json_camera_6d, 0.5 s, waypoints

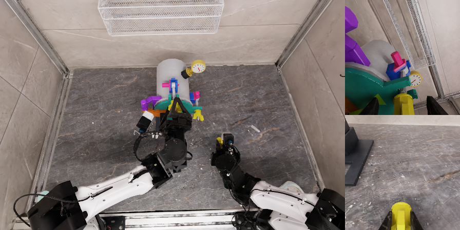R 195 115 800, -3 -61 79, 100 -3 1, 21. L 4 -28 629, -4 -90 44, 39 -42 -82, 54. Camera 838, 0 -45 -89
{"right": {"position": [0.195, 0.115, 0.800], "rotation": [-0.020, -0.790, -0.613, 0.999, -0.033, 0.009], "gripper": 0.021}, "left": {"position": [0.004, -0.028, 0.629], "rotation": [-0.919, -0.141, -0.369, 0.393, -0.418, -0.819], "gripper": 0.054}}

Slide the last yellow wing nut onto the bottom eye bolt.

{"right": {"position": [0.195, 0.114, 0.800], "rotation": [-0.016, -0.791, -0.611, 1.000, -0.029, 0.011], "gripper": 0.010}, "left": {"position": [0.004, -0.028, 0.628], "rotation": [-0.915, -0.144, -0.376, 0.401, -0.415, -0.817], "gripper": 0.009}}
